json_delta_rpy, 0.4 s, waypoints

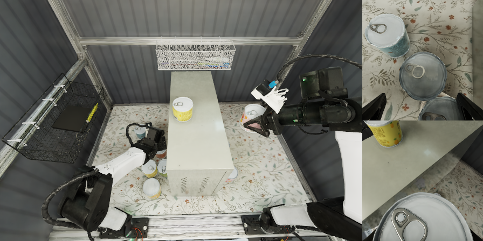R 264 -184 411, 48 57 -67, 74 -67 -3, 74. L 378 209 82, 66 12 -74, 16 -99 -1, 91. Camera -51 60 794, 63 -1 -77, -2 -100 -1

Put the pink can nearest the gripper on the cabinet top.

{"right": {"position": {"x": 4.9, "y": 2.6, "z": 3.9}, "rotation": {"roll": 0.1, "pitch": -1.5, "yaw": -0.1}, "grip": 0.36}, "left": {"position": {"x": 0.0, "y": 0.0, "z": -0.1}, "rotation": {"roll": 0.1, "pitch": -0.1, "yaw": 0.1}}}
